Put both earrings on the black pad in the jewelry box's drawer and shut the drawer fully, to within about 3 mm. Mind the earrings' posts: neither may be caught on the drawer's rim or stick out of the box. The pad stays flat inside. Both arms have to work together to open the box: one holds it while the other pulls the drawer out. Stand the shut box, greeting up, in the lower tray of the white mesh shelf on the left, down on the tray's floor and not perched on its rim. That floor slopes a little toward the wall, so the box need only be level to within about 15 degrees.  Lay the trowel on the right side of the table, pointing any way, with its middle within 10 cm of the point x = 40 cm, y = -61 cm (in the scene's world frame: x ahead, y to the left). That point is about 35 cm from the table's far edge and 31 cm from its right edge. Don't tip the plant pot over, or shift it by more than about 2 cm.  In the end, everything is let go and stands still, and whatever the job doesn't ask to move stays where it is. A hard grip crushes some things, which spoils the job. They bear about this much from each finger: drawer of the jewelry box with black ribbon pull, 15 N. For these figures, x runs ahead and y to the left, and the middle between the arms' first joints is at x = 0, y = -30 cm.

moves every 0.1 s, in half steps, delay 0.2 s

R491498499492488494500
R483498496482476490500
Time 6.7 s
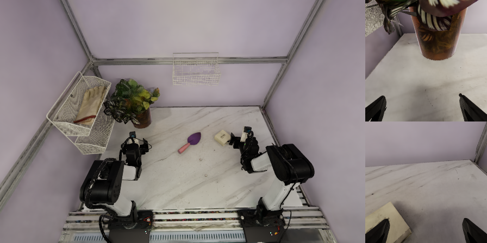C551 R584701389505529595600503494092 L428698375473534590596511524092

R475490494476466486500
R471478499477462484500
R466482500475458483500
R463494494471456482500
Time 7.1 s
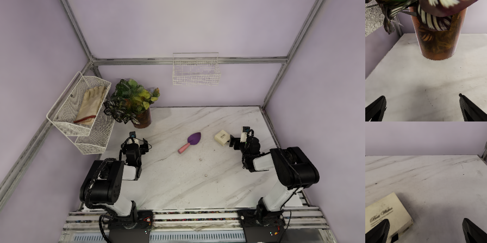C551 R583702388498538593600499503092 L428698375473534590596511524092

R465504488467454484500
R464500485468452487500
R463494484471450489500
R459492481473448493500
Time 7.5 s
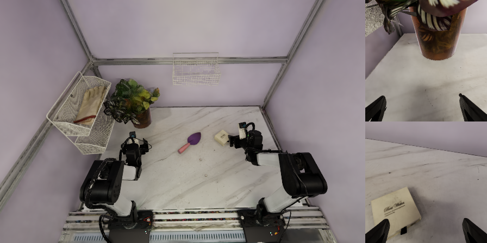C551 R578700388484550585597494523092 L428698375473534590596511524092

R459490479475448497500
R459490479476446500500
R462502478480456501500
R466518479483466500500
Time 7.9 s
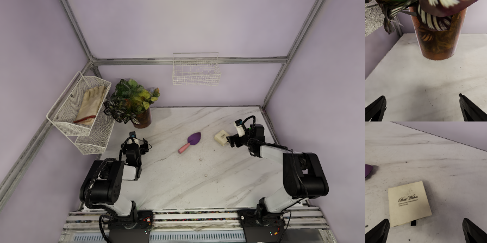C551 R574700387470561573591494542092 L428698375473534590596511524092

R470532477484476501500
R475528483489482502500
R479514492493486503500
R480508498498486503500
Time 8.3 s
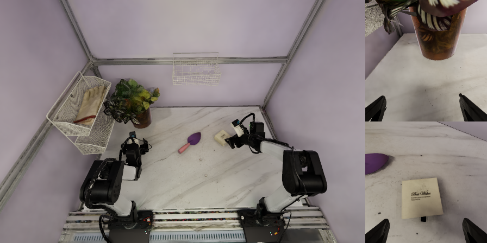C551 R571702385459567561582499557092 L428698375473534590596511524092

R478508499498486503500
R478506499498488503500
R482498502500490503500
R482492505500492503500
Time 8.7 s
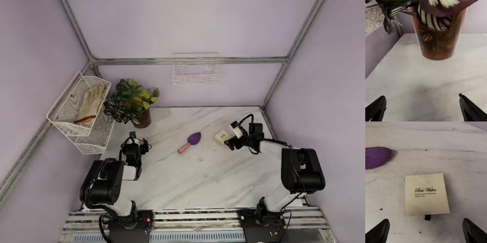C551 R570705384457569558580501559092 L428698375473534590596511524092

R485492504500492503500
R485492504500492503500
R485492504500492503500
R488494504500494503500
R492496501
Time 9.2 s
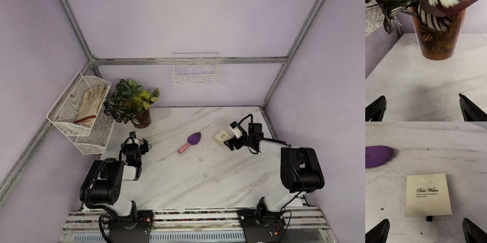C551 R569705384455569557579501561092 L428698375473534590596511524092

R496500499
hold
hold
hold
